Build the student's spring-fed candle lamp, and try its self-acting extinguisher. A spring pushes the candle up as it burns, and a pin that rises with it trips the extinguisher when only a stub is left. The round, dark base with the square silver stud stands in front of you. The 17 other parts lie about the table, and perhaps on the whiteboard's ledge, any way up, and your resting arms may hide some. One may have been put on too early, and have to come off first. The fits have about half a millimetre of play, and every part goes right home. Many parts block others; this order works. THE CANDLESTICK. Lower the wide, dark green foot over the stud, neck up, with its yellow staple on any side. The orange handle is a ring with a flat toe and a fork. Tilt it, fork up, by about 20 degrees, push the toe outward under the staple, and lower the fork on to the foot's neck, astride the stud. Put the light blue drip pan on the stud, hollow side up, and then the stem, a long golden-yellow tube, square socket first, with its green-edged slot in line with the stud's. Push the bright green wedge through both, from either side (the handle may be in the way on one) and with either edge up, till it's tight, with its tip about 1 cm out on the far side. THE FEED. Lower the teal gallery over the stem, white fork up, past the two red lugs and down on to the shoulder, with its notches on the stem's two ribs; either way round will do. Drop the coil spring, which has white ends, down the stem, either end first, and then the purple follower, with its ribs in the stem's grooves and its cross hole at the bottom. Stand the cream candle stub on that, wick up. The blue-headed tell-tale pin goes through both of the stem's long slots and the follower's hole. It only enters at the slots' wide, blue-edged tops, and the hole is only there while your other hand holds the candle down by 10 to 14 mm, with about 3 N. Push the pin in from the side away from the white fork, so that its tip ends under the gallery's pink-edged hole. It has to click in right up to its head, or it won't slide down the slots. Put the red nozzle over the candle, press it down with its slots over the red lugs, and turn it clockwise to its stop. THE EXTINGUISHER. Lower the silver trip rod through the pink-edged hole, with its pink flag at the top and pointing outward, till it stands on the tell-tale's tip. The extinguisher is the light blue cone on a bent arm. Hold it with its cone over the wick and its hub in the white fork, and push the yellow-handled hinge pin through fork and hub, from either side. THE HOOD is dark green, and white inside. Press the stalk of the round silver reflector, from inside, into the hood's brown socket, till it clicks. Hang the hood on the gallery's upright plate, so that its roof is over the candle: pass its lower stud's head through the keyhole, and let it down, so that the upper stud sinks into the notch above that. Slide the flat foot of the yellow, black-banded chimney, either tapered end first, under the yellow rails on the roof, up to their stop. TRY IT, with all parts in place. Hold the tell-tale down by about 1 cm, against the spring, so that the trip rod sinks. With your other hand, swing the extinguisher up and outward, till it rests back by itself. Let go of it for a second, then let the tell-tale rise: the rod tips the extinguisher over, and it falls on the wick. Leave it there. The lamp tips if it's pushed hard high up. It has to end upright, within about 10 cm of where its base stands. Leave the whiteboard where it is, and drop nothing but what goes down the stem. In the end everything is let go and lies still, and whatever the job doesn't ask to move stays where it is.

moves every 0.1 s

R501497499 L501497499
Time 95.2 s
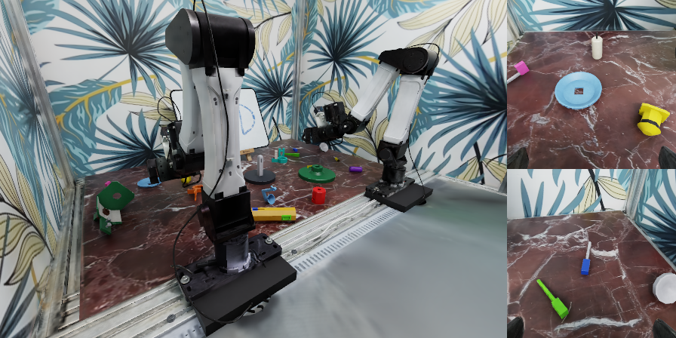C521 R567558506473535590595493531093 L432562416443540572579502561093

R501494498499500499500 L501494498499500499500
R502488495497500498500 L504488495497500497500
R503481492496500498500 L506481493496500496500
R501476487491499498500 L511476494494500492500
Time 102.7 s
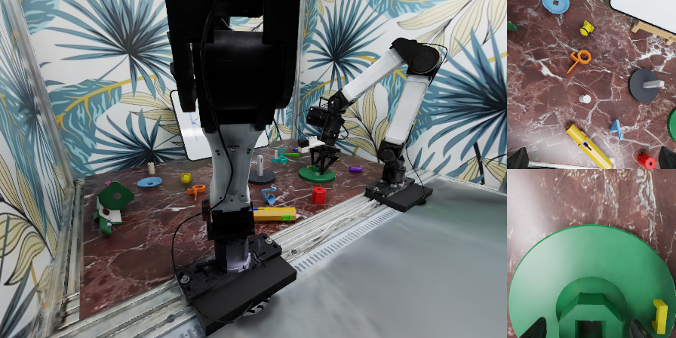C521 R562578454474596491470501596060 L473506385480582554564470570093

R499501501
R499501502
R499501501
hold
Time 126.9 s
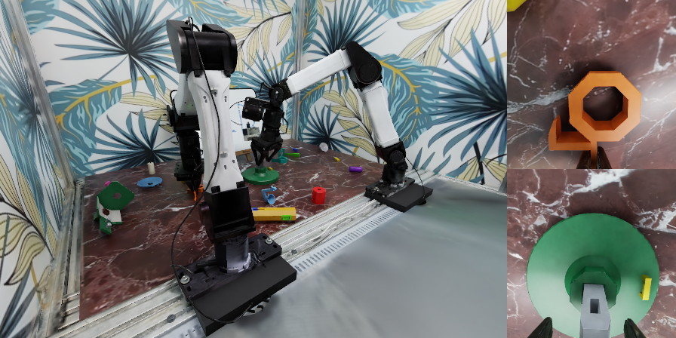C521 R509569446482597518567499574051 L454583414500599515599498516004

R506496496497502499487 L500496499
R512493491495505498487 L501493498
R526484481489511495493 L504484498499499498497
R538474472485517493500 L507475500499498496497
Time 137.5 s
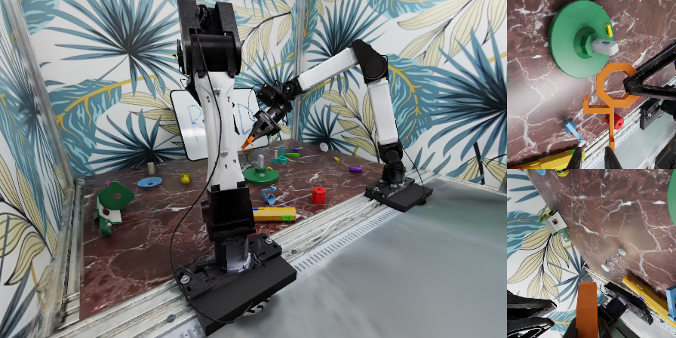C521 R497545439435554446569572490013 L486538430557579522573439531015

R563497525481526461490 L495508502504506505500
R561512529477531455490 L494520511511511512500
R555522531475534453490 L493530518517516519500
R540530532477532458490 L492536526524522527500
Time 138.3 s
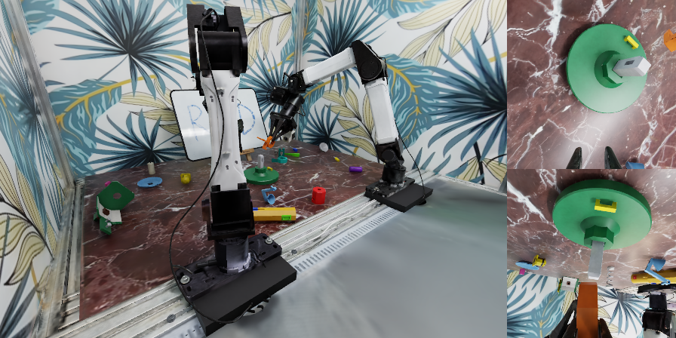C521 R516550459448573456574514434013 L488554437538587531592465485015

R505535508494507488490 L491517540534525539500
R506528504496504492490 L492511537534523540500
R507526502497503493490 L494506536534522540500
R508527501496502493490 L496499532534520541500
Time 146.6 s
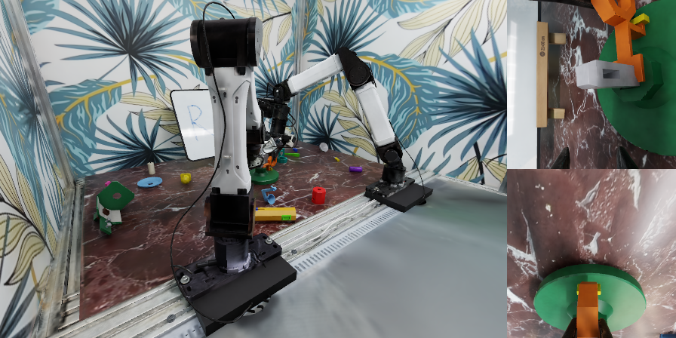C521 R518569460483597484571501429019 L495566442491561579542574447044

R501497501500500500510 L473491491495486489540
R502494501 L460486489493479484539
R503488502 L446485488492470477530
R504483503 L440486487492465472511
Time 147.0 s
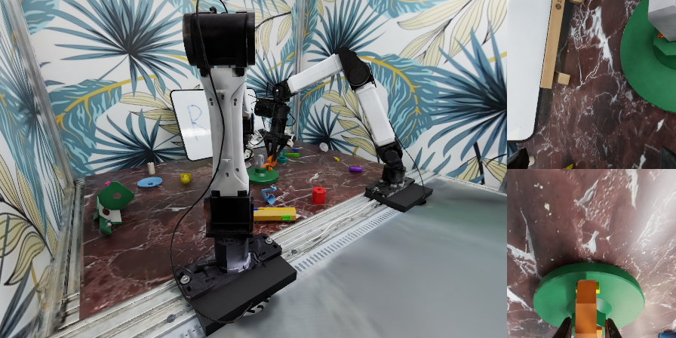C521 R518568460484597483571500429024 L481561439483566573563565456093

R505478504 L434495487492460468500
R506475505 L432504487492458466500
R506478505 L432509487494457465500
R505480504 L433515487495456465500
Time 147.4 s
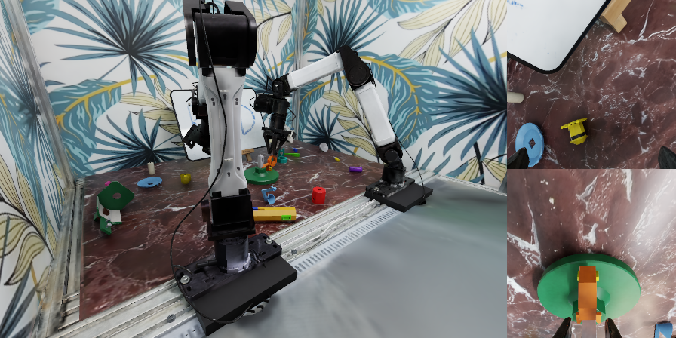C521 R518564460484597483571499429024 L456558436473575561591541490093

R505484504 L433519486496457467500
R505487504 L433518487499458469500
R504489504 L433520490501460472500
R503489504501499503500 L433524493503462475500
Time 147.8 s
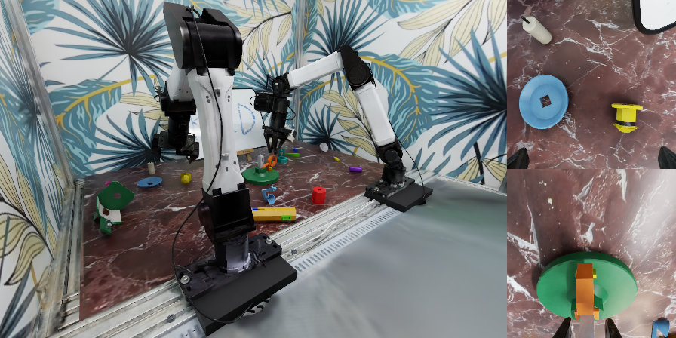C521 R518564460485597482571498429024 L431561433470582548593515532093

R503489504502499503500 L440529496502468479500
R502489504502499503500 L448531497502473482500
R502490504501499503500 L463526498501481486500
R502492502 L473520499501487490500
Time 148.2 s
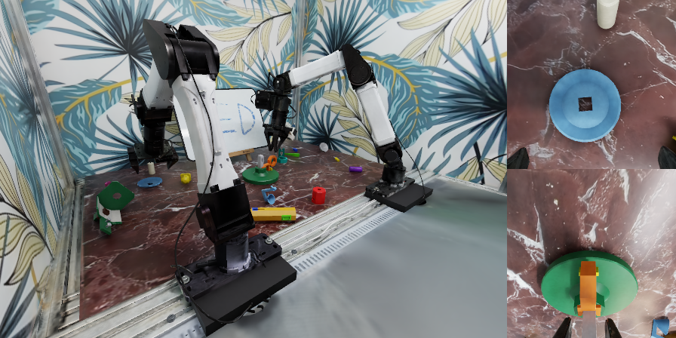C521 R519562461483597484571500429024 L414569431470586541582502557093

R501496501 L486513501501492493500
L494509503501496496500
R500501498 L498507503500498497500
R500501498 L498507502500499497500
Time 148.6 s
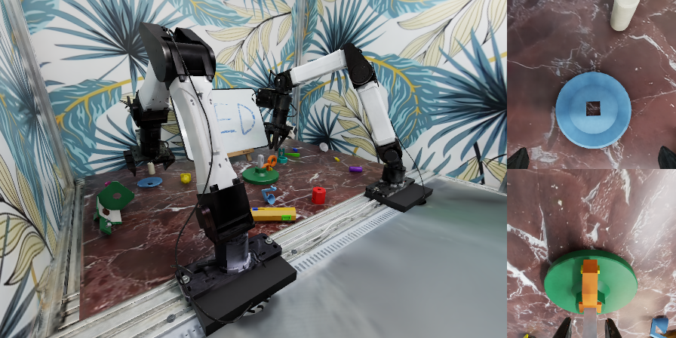C521 R519561462483597484571501430024 L412570431470586541580499560093

R500501498 L498507502500499497500
R500501498 L498507502
L497506502
L498504500
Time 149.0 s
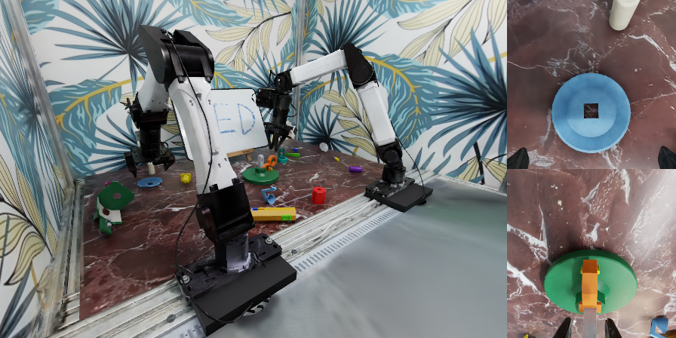C521 R519561462483597484571501430024 L411571432472587541580497560093

L498502500
hold
hold
hold
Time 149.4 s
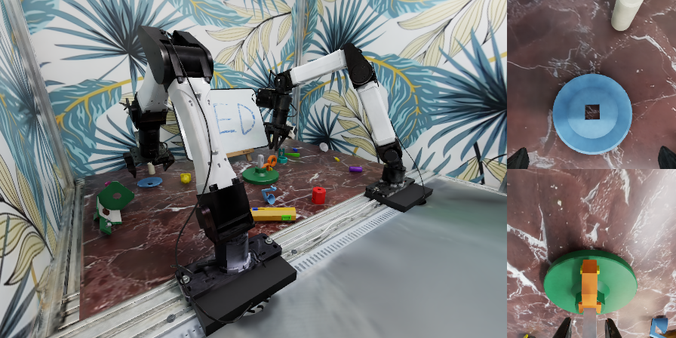C521 R519561461483597484571501430024 L411571432472587541579497561093

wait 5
L499502501
L498504502
L497507504
L495510506
L494511508
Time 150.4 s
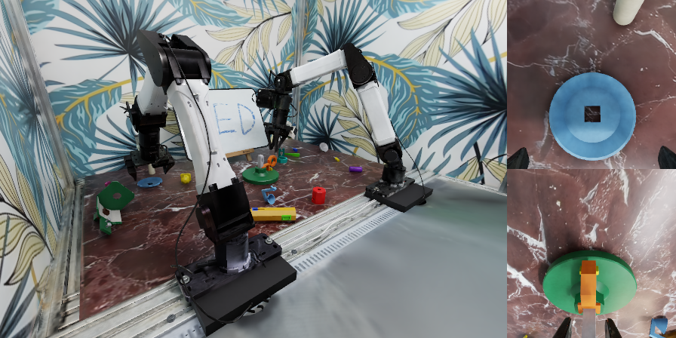C521 R519561461483597484571501430024 L411575432473588539579497561093

L492510510
L492509510502500502500
L492507511503500503500
L493504509503500503500
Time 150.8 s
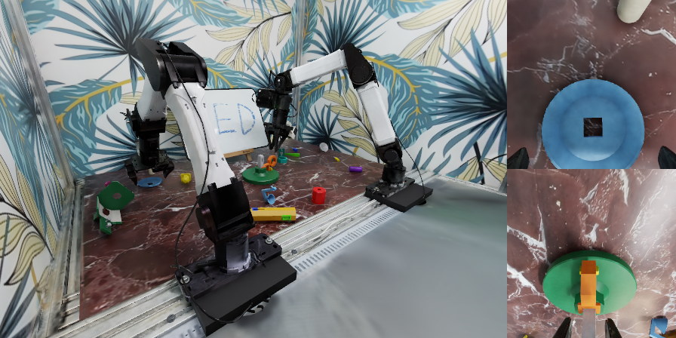C521 R519561461483597484571501430024 L409579434474588539579497561093

L494503508502500502500
L494503508
L494504508
L495504506
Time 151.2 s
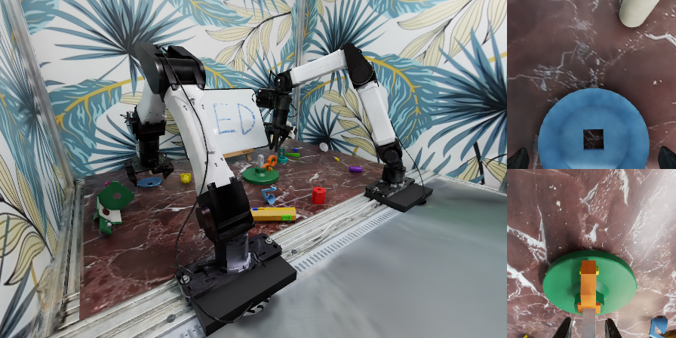C521 R519561461483597484571501430024 L408581435474588539579497561093

L496504505
L496503506
L496501506
L496500505
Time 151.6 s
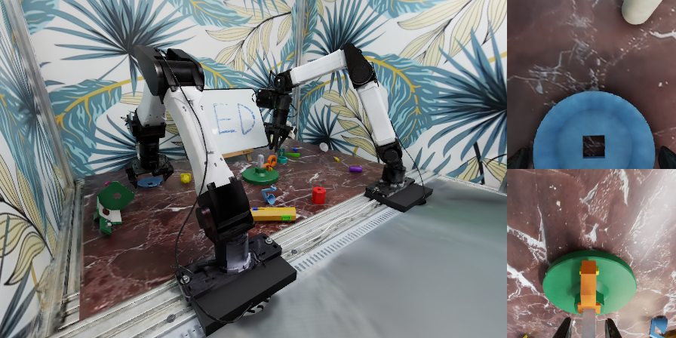C521 R519561461483597484571501430024 L408583435474588539579497561093

L497498504
L498498504
L498498504
L498498504
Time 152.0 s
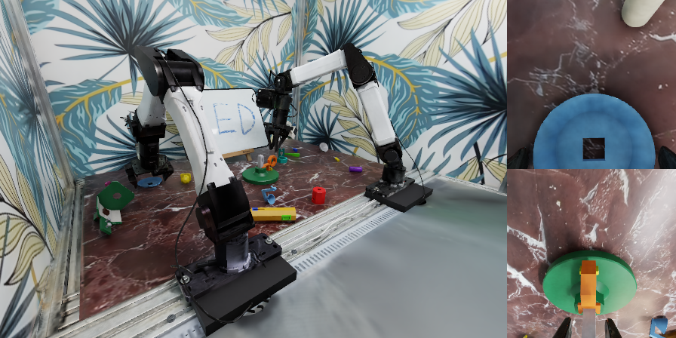C521 R519561461483597484571501430024 L407583436473588540579497561093

L498498503
L499499502
hold
hold
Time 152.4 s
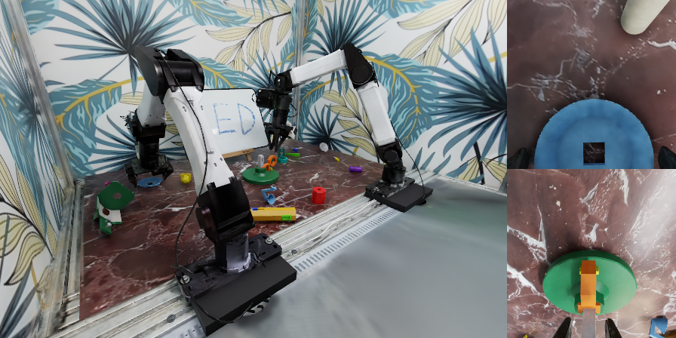C521 R519561461483597484571501430024 L407582437472587541579497561093

hold
hold
hold
L501501500499501500460
L501501500499500499460
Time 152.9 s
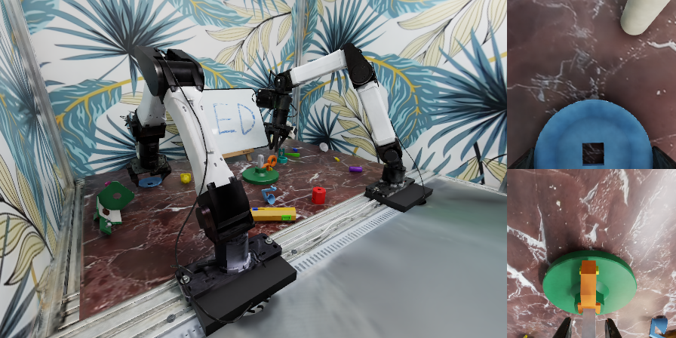C521 R519561461483597484571501430024 L407582437472587541579497561081

L501501500499500499460
L501501499499500499460
L501501498499500499460
L501501498
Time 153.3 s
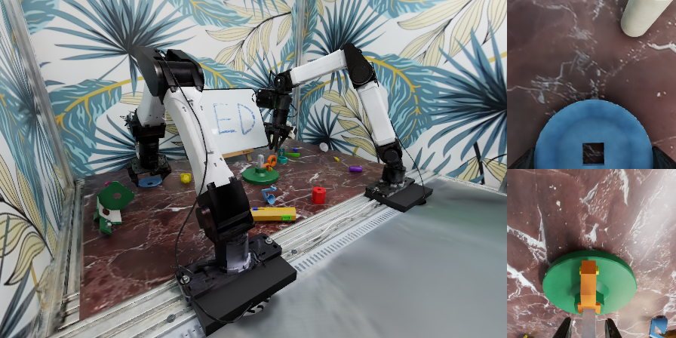C521 R519561461483597484571501430024 L407582437472587541579497561081

L502501499
L502501499
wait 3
R501499499502495500500
R501499498504489500500
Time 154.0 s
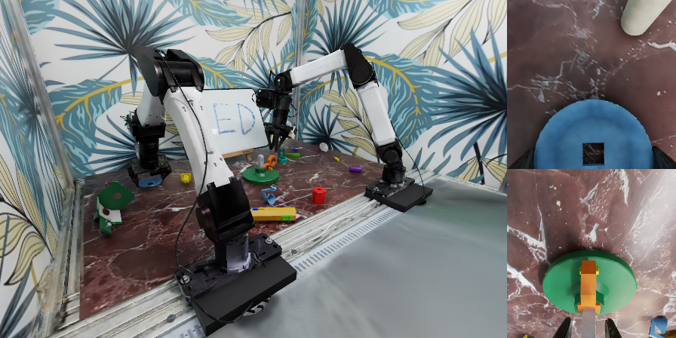C521 R519561461483597484572501431024 L407582437473587540579497561081

R504496496509475500500
R506493493513463499500
R509489490518448498500
R511485490521438497500
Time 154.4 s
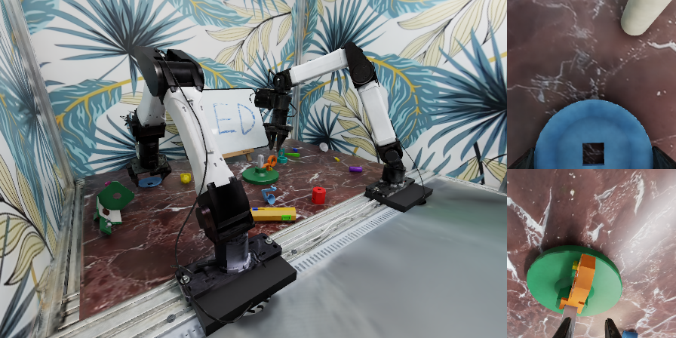C521 R520560458488599488591506459024 L407582437473587540579497561081

R513482492522432496500
R514481495523430495500
R514480497522430493500 L501497498
R513480497521430491500 L501494498
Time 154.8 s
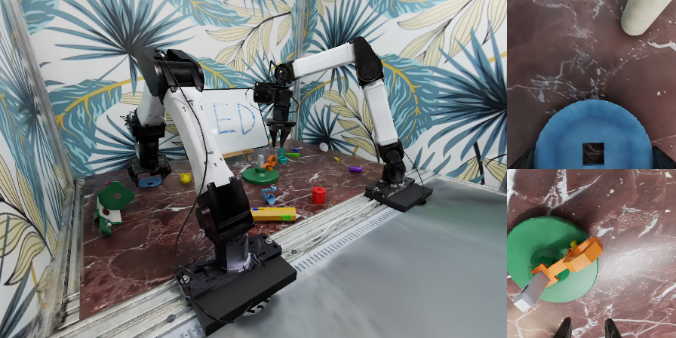C521 R522556454493600499598507517024 L407582437473587540579497561081

R513480497520431489500 L503486498499501499490
R512479498520431488500 L506478497
R511477499519431486500 L516465498498505499490
R511475499519432485500 L525453499499509499490
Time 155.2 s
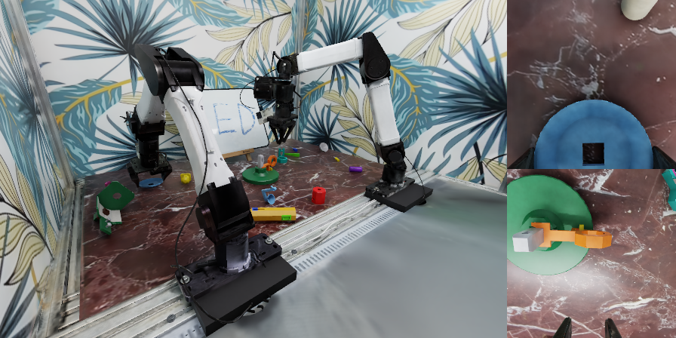C521 R526550451499599514560489579024 L410581434477590536580497561081

R511475499519432483500 L539439501500515500490
R510474500518433482500 L549429505502520502490
R510472500518434480500 L559428503504524502490
R510473500519434477500 L565433499504526502490
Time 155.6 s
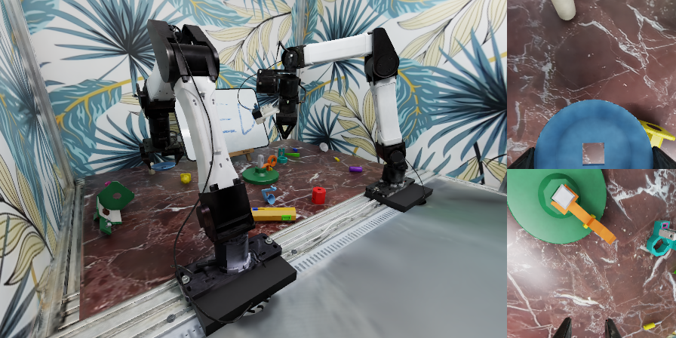C521 R528544449500596529498471596024 L425563435483591539589497546081

R509472500519435475500 L568445497503528501490
R509471500519435474500 L569456497502530501490
R508469501519438473500 L570469505503533501490
R507467501520440473500 L571477513503535501490
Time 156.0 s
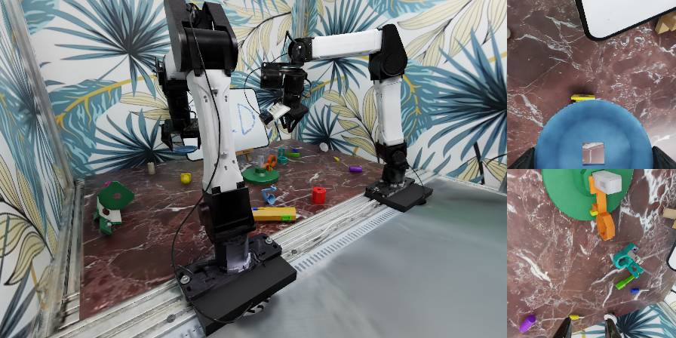C521 R530538447500591541443466575024 L443551436493590543597496523081

R503474498521451477500 L574486521504538501490
R498481494522461482500 L576490527505540501490
R494501485523478490500 L576490529506540500490
R492518478524490497500 L576492531507540500490
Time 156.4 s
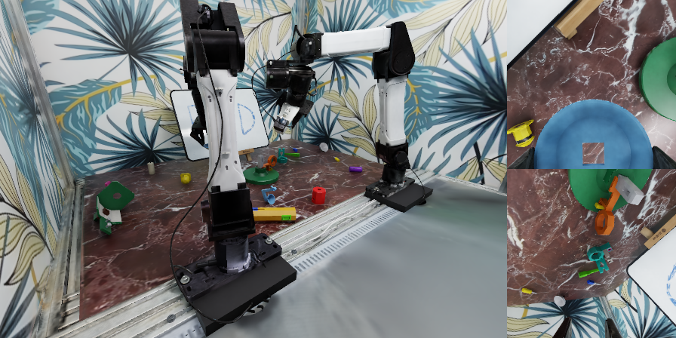C521 R531534442495582558411470535024 L471550443513590542598496480081

R493531473522498503500 L578496526507540499490
R493538472521502507500 L580497521507540499490
R496534479517503507500 L574497517508536498490
R497525486514502506500 L568495515509533498490
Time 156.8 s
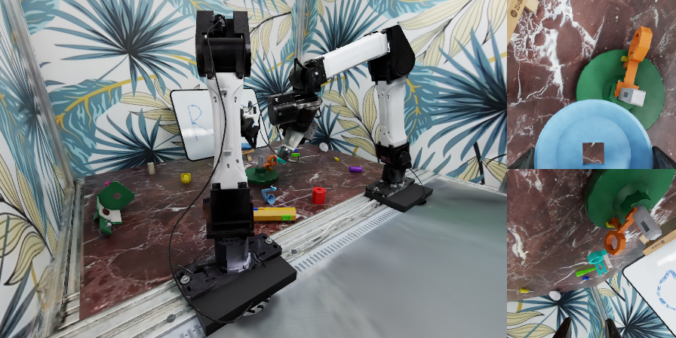C521 R531545432494572569409467526024 L493552448527589536585495448081

R496510495509502506500 L551497512508525498490
R495502500507502505500 L539498512509519498490
R495500502505501504500 L523501510508512498490
R496501502505500502500 L513503510507508498490
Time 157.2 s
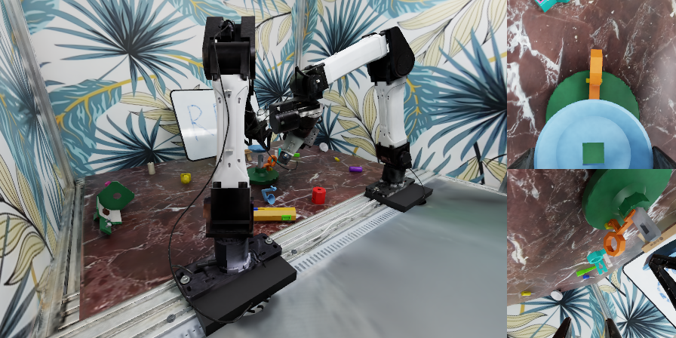C521 R531548431492569572412461527024 L507554449535588532573496432081

R496501502504500501500 L507506507506505498490
R496501502504500500500 L506510504504504498490
R497501501504500500500 L506509502503504498490
R497500500 L505505503503504498490
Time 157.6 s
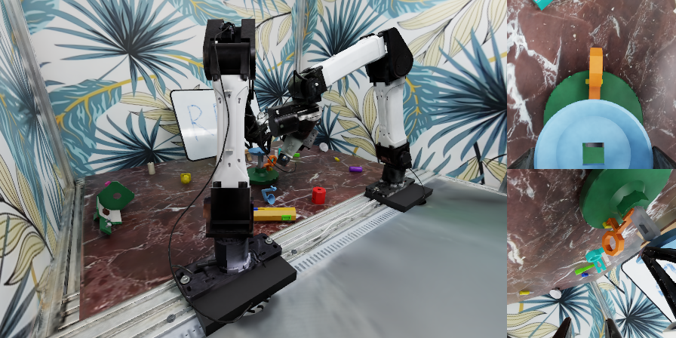C521 R531548431492567574412460526024 L507557449535588532572496431081

R498498500 L505501503504504498490
R499497500 L506500503504503498490
R499498500 L505500503504503497490
L505498503504503497490
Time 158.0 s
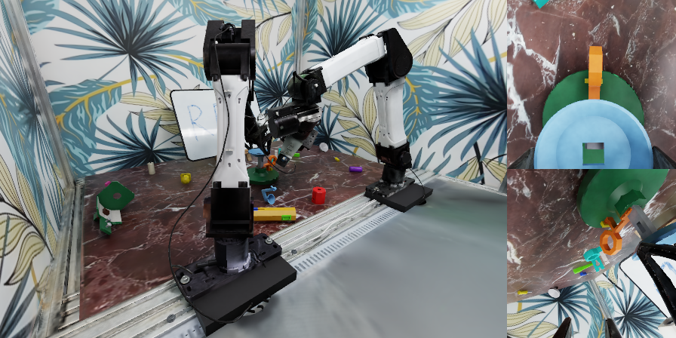C521 R530548431491565575412459525024 L507558449535588531572496431081

L505497504504503497490
L505497504504503498490
L504497503503503498490
L503498502503502499490
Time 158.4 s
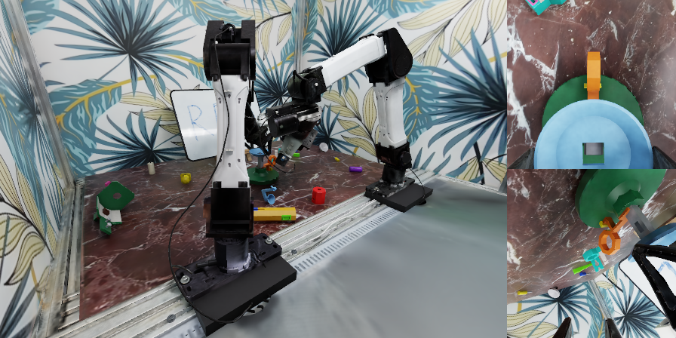C521 R530548431491565575412459525024 L508558449537587533571496429081

L502498501
L501498500
L500496501
L500496501
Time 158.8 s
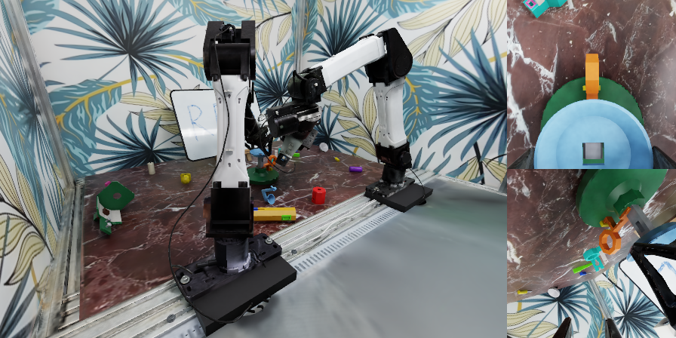C521 R530548431491565575412459525024 L508559449538587533570497429081

L500496500
L500496500
L500496500
L500496500
L500496500
L500496500
L500496500
L500497500
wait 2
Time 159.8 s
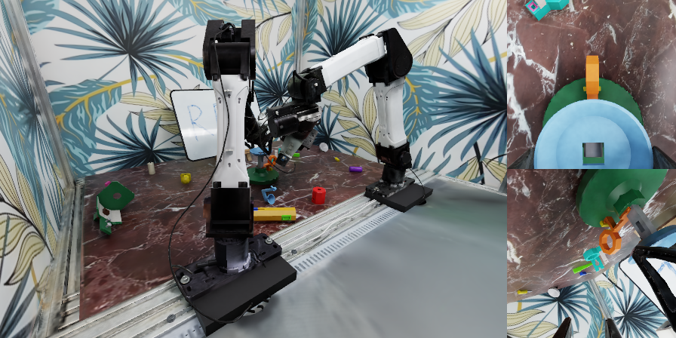C521 R530548431491565575412459525024 L508558449538586534570497429081

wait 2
L499502500
L499503501498500501490
L499503501
L500503501
L499503501
L499504501
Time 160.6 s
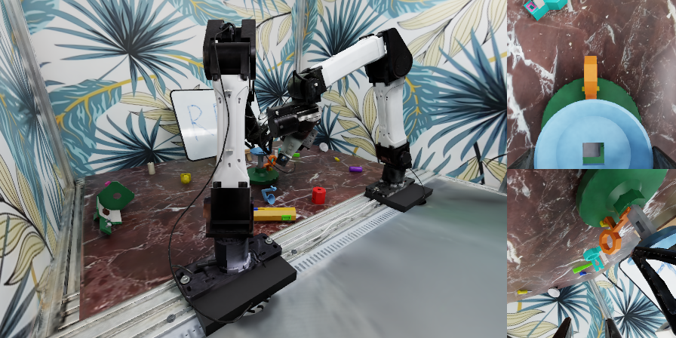C521 R530548431491565575412459525024 L508558449538586533570497428081

L499504502
L499504502
L499504502
L499505501
L499507500
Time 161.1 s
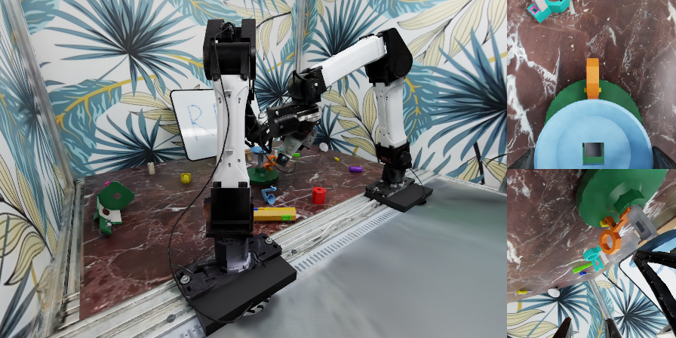C521 R530548431491565575412459525024 L508557450538586534570497429081

L499507499
L499505499
L500502500
hold
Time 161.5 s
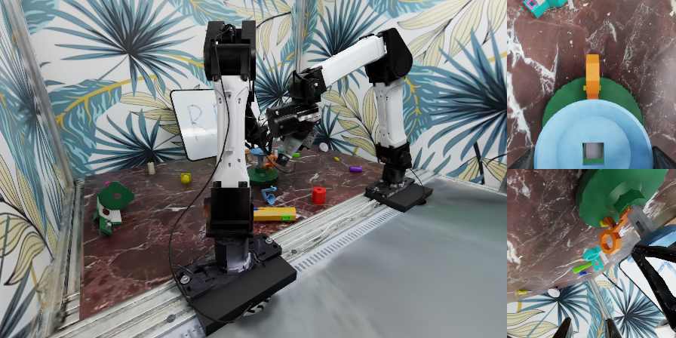C521 R530548431491565575412459525024 L508558449537587532570497429081

hold
L500501500
hold
L500502500
L500503500
L500505500
L500506500
L500506500
L500506500
L500508499
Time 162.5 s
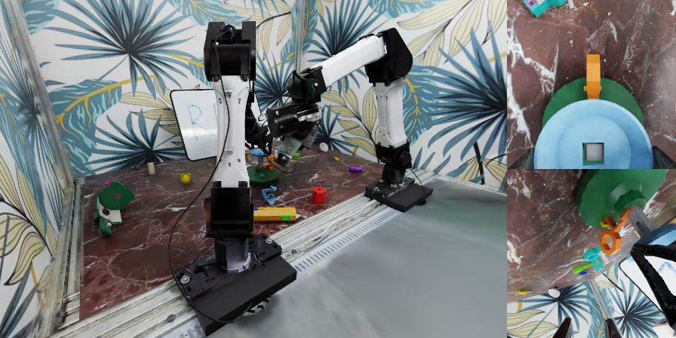C521 R530548431491565575412459525024 L508559450537587532570497429081

L500510499
L499513498
L499514497
L499511498
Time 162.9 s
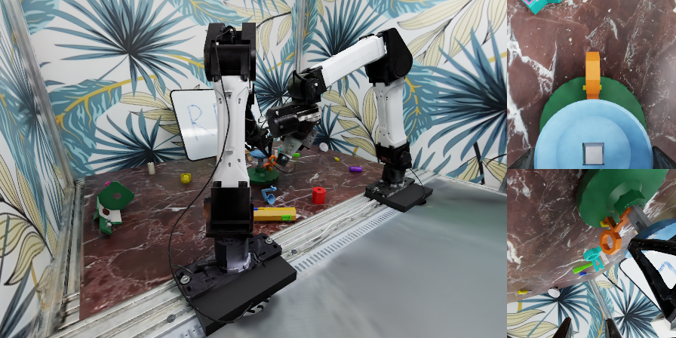C521 R530548431491565575412459525024 L508561449537587532570497429081

L500508499
L500506499
L500505499
L499505499
L499505499
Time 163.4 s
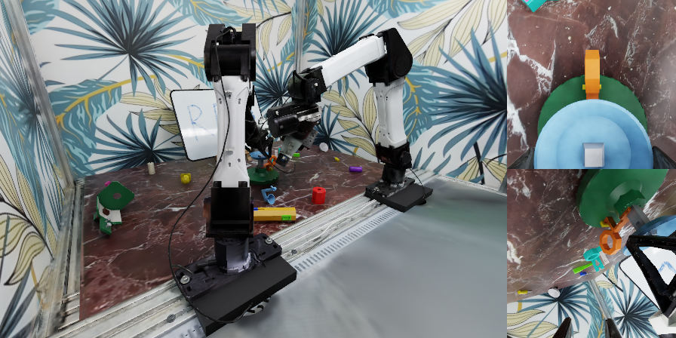C521 R530548431491565575412459525024 L508562449537587532570497429081

L500504499
L500502500
L499501500
hold
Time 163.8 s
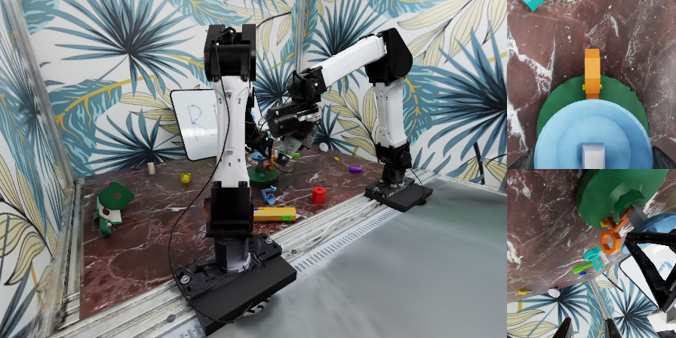C521 R530548431491565575412459525024 L508563449537587533570497428081

hold
L500503499
L500506500
L500509500
L500510500
L500511500
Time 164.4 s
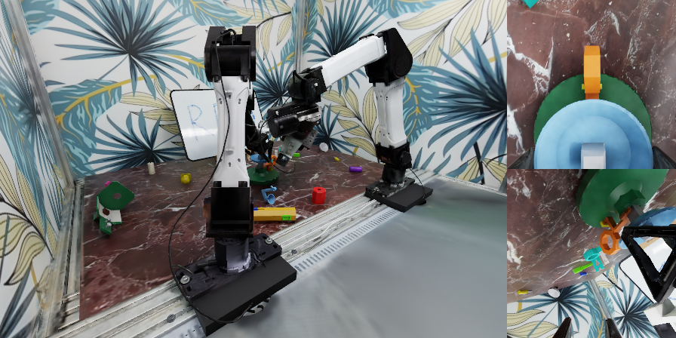C521 R530548431491565575412459525024 L508565449537587533570497428081

L500510500
L500510500
L501510500499499500490
L501510499
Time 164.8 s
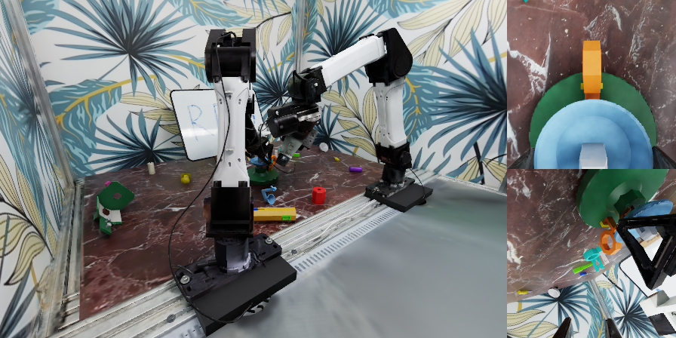C521 R530548431491565575412459525024 L508568449537587532570497428081

L500510499
L499508499
L499505499
L499503499
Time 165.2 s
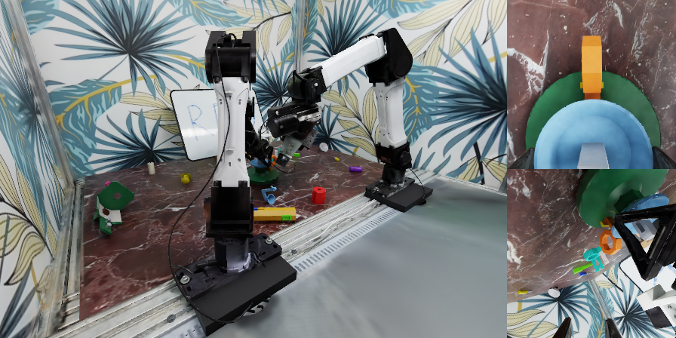C521 R530548431491565575412459525024 L508569449537587533570498428081

L499502499
L499502499
L500502499
L500502499
L500502499
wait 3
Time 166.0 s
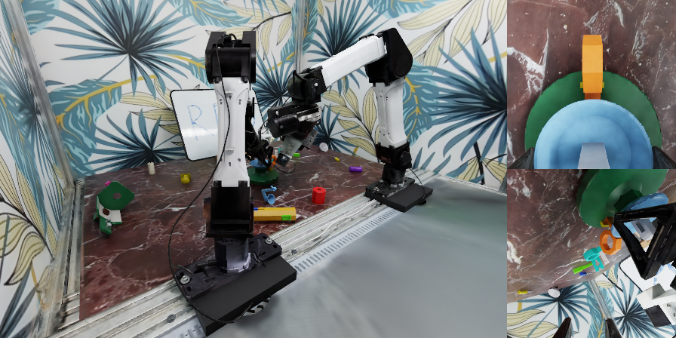C521 R530548431491565575412459525024 L508570449537587533570497429081

R500494501500500501500 L500501499499500500514
R501488503499500502500 L500500500500500500512
R502473506499500504500 L499497498500500500511
R504458510499500506500 L497494497
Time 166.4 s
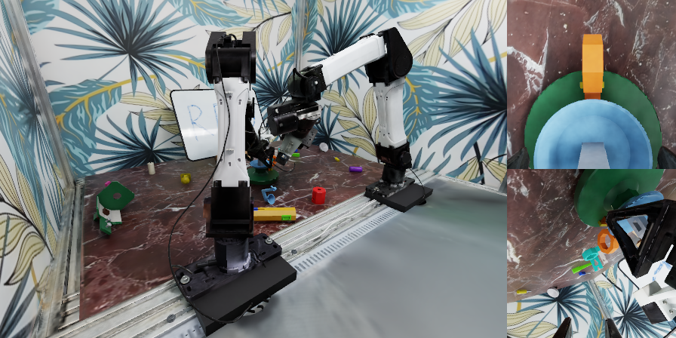C521 R530546431490566575412459525024 L508570449537587532570497429092

R507446513498500509500 L492486490499498500500
R511441516498501511500 L488479484498496501500
R512452515499501508500 L477469470496489501500
R510464512500500506500 L468459461495482502500
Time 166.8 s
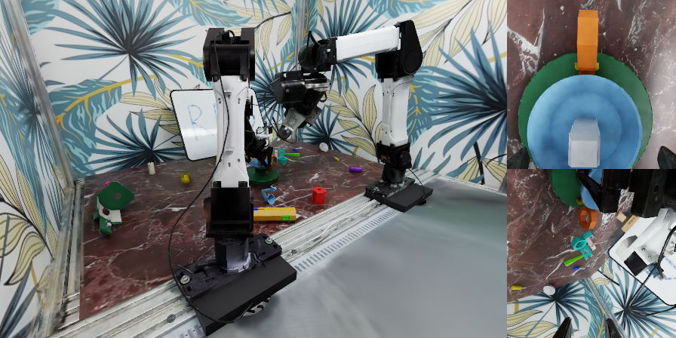C521 R531531434484567572418450527024 L505568444534589530574494433092

R507480508 L461459446493474503500
R505488506 L457464436492468504500
R504490506 L457476426490464504500
R503490505 L458484422490462504500
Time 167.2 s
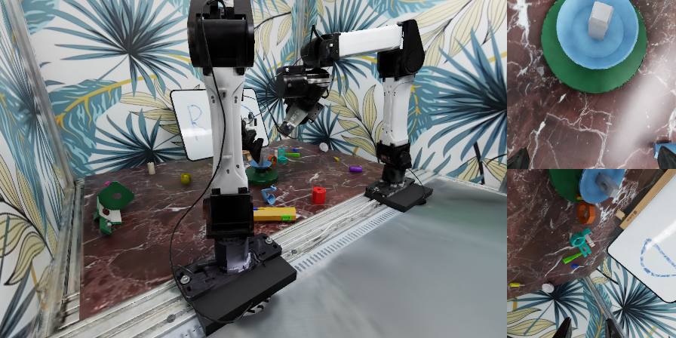C521 R532529434484567572417451527024 L493558424522592531591492459092

R503490505 L462491421491460504500
R503490505501501503500 L465496420492460505500
R502491505 L469503419493459505500
R501493504 L471508420494458505500
